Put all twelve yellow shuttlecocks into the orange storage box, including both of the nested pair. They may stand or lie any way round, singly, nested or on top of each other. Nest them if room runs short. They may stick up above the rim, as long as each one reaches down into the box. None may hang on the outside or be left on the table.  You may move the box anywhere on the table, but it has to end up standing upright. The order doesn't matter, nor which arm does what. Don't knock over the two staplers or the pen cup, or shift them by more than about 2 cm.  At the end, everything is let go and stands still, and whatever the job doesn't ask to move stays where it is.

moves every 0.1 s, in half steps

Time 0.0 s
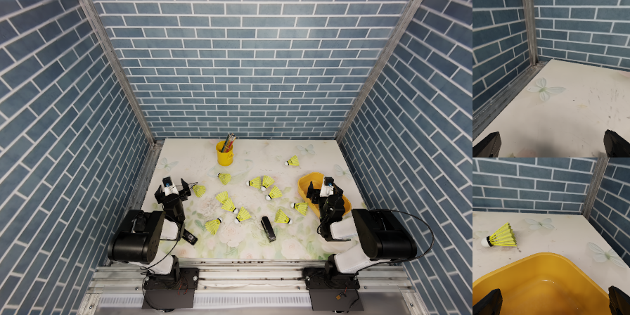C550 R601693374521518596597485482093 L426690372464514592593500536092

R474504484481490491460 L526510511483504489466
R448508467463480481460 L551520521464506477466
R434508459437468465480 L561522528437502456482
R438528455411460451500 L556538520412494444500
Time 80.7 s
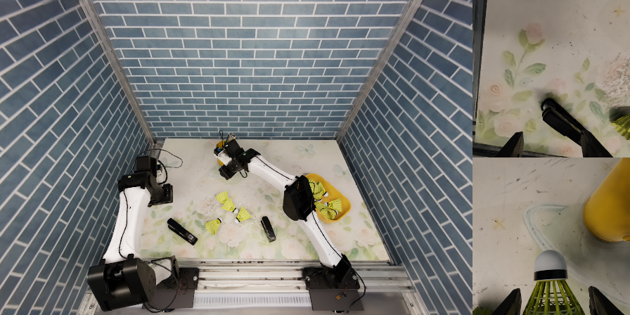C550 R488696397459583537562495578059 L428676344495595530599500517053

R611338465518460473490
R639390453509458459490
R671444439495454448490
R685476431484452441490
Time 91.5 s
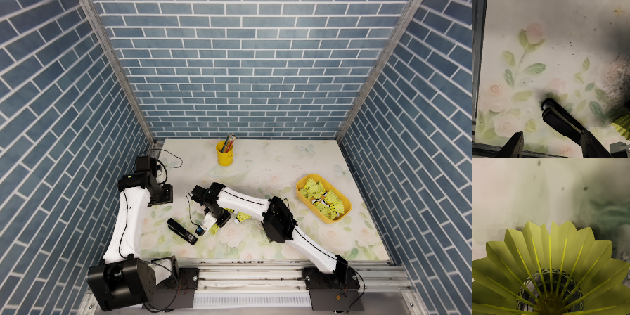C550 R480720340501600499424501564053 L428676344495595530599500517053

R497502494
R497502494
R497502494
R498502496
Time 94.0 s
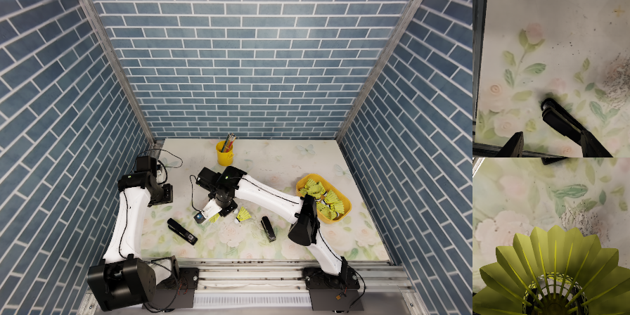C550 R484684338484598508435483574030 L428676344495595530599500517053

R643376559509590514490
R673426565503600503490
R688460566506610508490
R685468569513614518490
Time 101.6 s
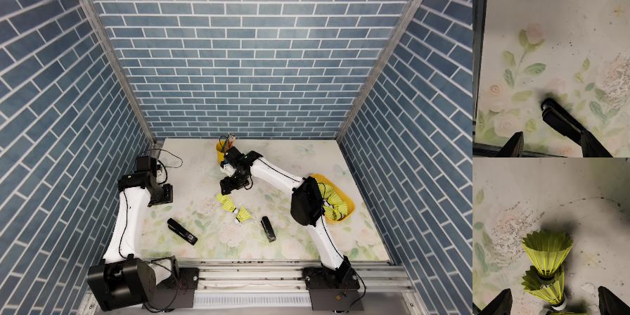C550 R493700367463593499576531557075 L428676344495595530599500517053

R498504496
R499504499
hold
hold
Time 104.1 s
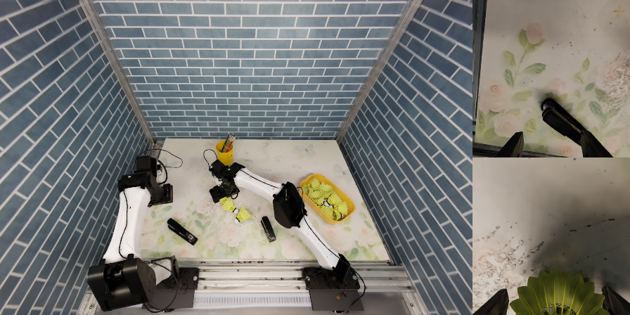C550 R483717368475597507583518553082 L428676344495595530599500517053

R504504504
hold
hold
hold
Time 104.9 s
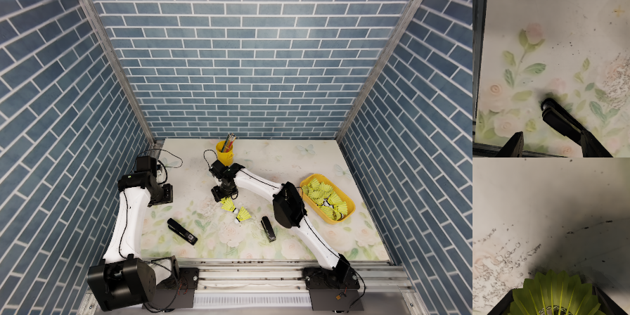C550 R482717369474596509583517553064 L428676344495595530599500517053

R465384566533502535460
R470326563535504536490
R491276547536508535490
R505246532539510534490
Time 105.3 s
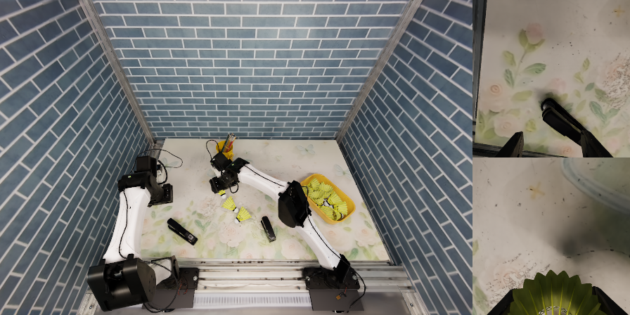C550 R479702376462590522582521553064 L428676344495595530599500517053

R524242515539516532490
R534254508539520532490
R543278505533524529490
R547296503532526528490
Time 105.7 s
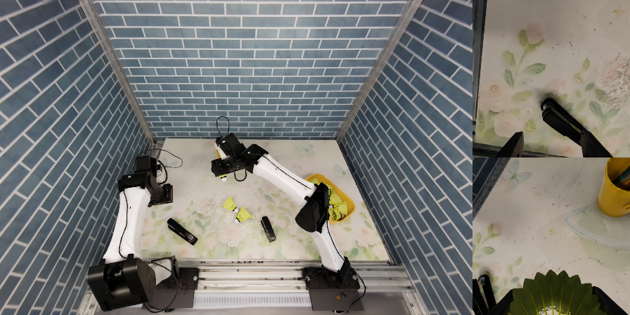C550 R483666378452577542583525550064 L428676344495595530599500517053

R582332504522532518490
R617352502516538512490
R663392498504546498490
R694428497495552487490
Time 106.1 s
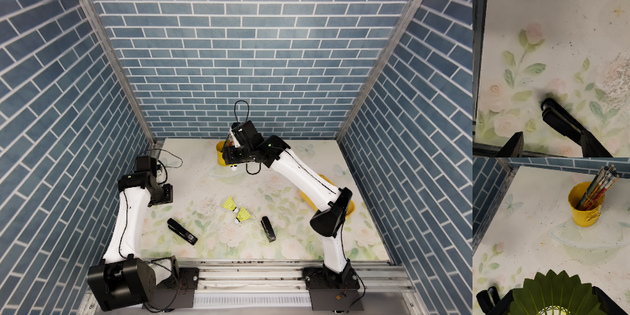C550 R499648379457572555590525536064 L428676344495595530599500517053

R704466492485554478490
R705490488478556471490
R703500481475558468490
R706494475477560469490
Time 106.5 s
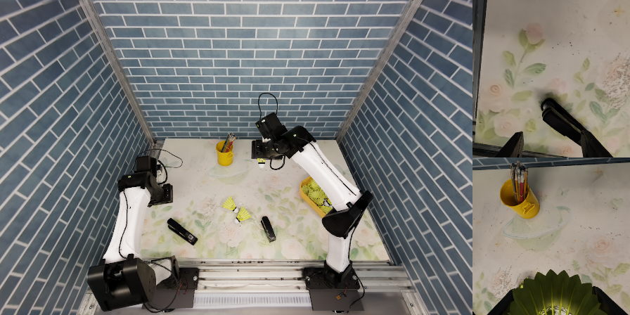C550 R529648380485583554599514506064 L428676344495595530599500517053

R709480473484562473490
R711470470490562476490
R710466468495564479490
R706472467500566480490
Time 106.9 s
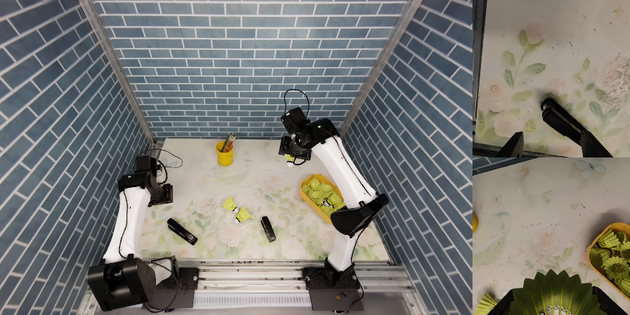C550 R556647380509587549597503477064 L428676344495595530599500517053

R702480468504568482490
R697484473510568484490
R693492477515568487490
R686498482521568487490
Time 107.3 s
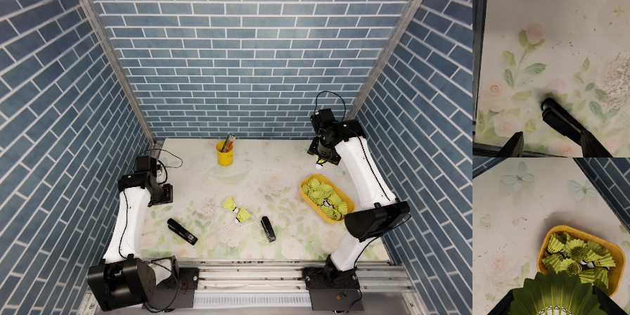C550 R592649376535585539580495440064 L428676344495595530599500517053

R643546490524556487490
R602592498525544485490
R569622505527534487490
R557622521534528488490
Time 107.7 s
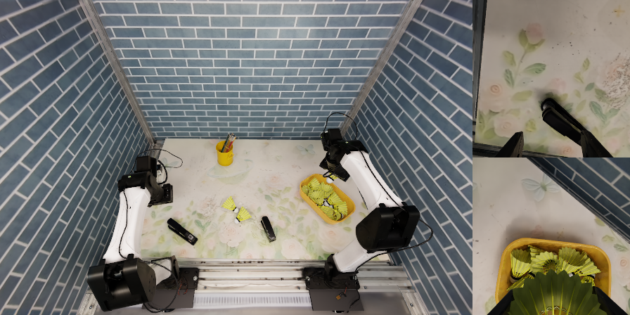C550 R608671371548583528564489424064 L428676344495595530599500517053

R550590531538524489490
R546562533537520491490
R531510535535512492490
R521484531528508494490
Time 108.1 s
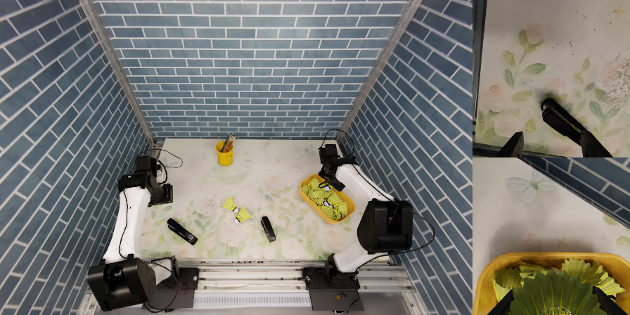C550 R613686373553579531557494418063 L428676344495595530599500517053

R513470521521504492490
R512472511514504494490
R511476503510504496490
R510478498507504496490
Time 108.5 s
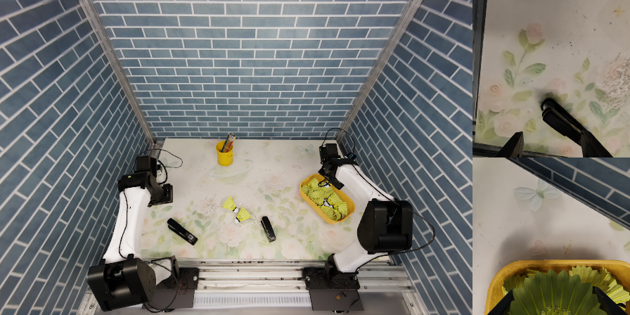C550 R614685376554577534556498417063 L428676344495595530599500517053

R508480497507504496490
R507482498506502497490
R504490498
hold
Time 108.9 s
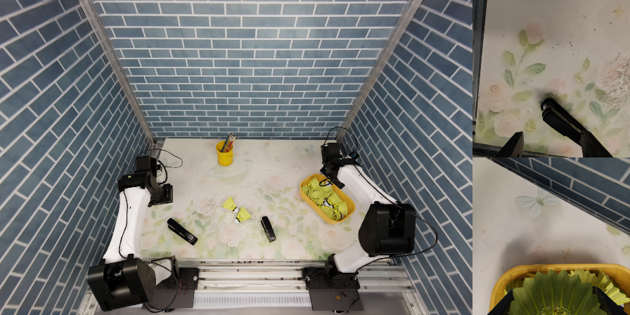C550 R615682375555575536555500417063 L428676344495595530599500517053

hold
R499504499
R499504499
R499504499
R499504499
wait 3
R504530504
R509560508
R509586508
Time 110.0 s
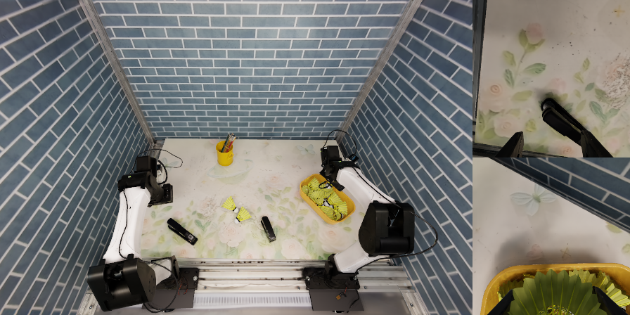C550 R616687374556575535554499416063 L428676344495595530599500517053

R506594514
R499588518
R498576520
R499544521506496500490
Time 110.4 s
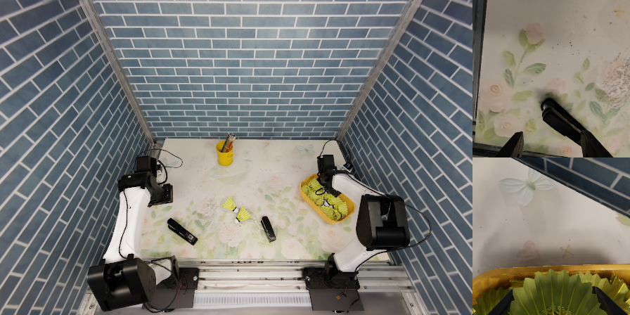C550 R617699375557575535554498416063 L428676344495595530599500517053

R496530516
R496518510
R496512510
R494512506497496503524
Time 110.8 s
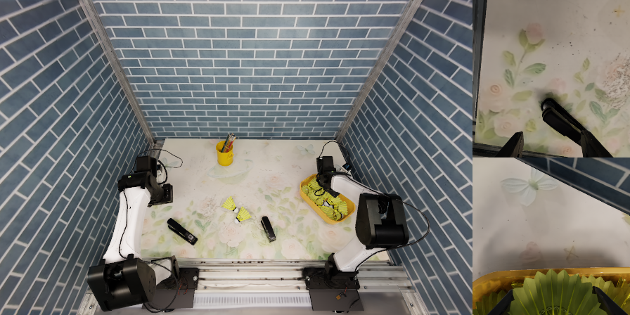C550 R617700376557574537555500416064 L428676344495595530599500517053

R494512503497496503524
R476476491497498503521
R461440480
R427408469494490503500
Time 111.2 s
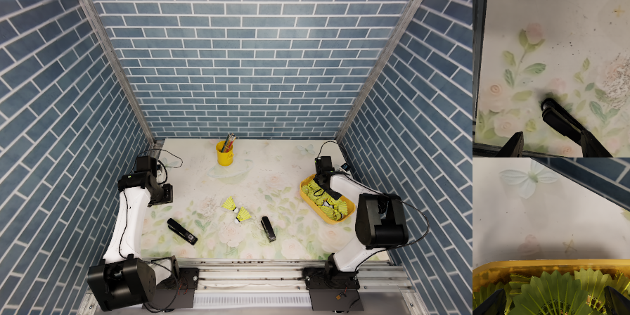C550 R613699374555576535557497418086 L428676344495595530599500517053

R402378470499482501500
R370414462487460502500
R353466451472440501500
R342512446455424498500
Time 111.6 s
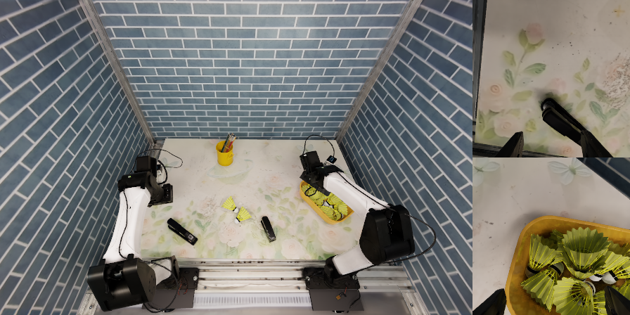C550 R594687372546577544572497430086 L428676344495595530599500517053

R336526449449412498500
R331524454446404498475
R329524459445400497475
R326526459443398498487
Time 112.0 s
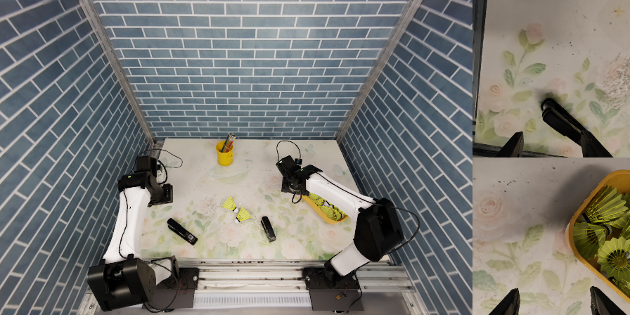C550 R564692366524588540597483481062 L428676344495595530599500517053

R326526453443398498500
R326526450443398498500
R328524446446400498500
R329524445449404498500
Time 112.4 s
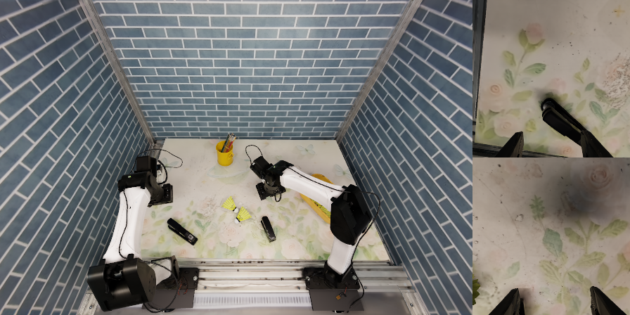C550 R535697362508596525592484535062 L428676344495595530599500517053

R333524440449408498500
R340524441453416500500
R349524438456424500500
R378518439465442497500
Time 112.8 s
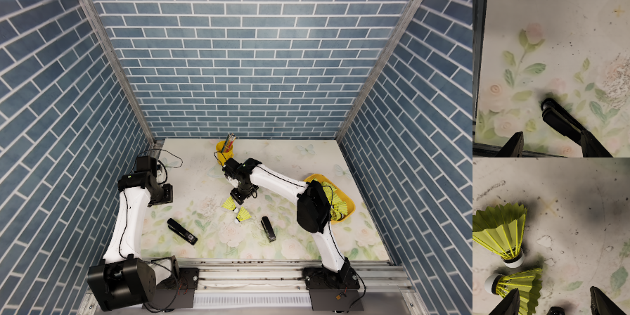C550 R506702359499599510570493571062 L428676344495595530599500517053

R404512441472456495500
R455504449479474493500
R491498461484488493500
R513496469486494492500
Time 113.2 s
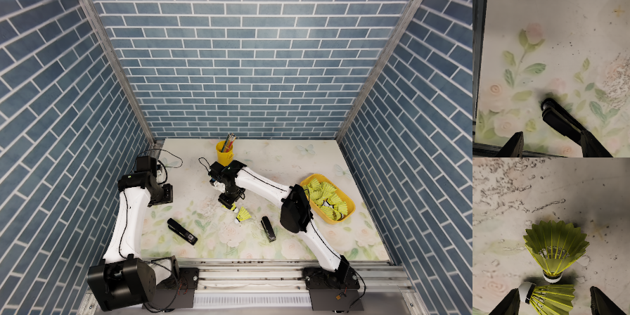C550 R496704355498600504559498581062 L428676344495595530599500517053

R512494478489498495500
R508494483491498497500
R505496486491500497500
R504498487493500499500
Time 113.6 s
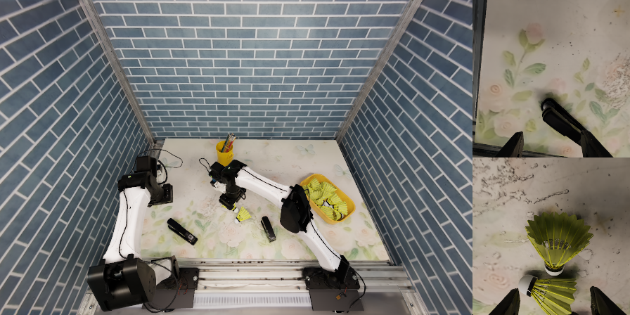C550 R497703353500600501558499581062 L428676344495595530599500517053

R501498493
R503502494
R500502497
hold
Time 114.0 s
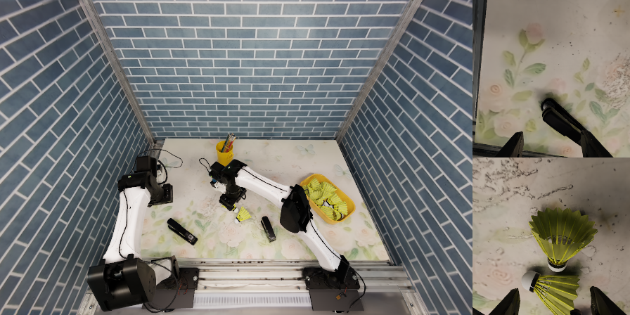C550 R498703352501600499558501581062 L428676344495595530599500517053

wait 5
R497516509503504500500
R496532516503510500500
R498558520503512500500
R499580518501514499500
R502582513501510499500
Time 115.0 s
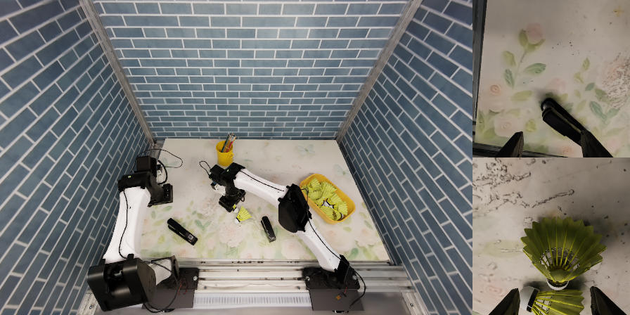C550 R497710353501600498561501579062 L428676344495595530599500517053

R499574513503508500500
R496550510503506503500
R495534511504504504500
R497520509
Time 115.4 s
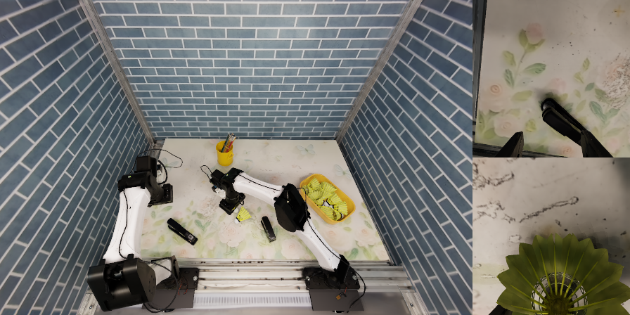C550 R497718354501600499562501579062 L428676344495595530599500517053

R500514506
R503510503
R504508501
R507508501
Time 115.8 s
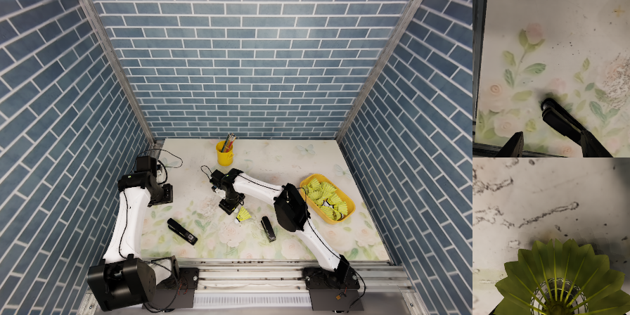C550 R497719354500600499562501579062 L428676344495595530599500517053

R507508501
R506506500
hold
hold
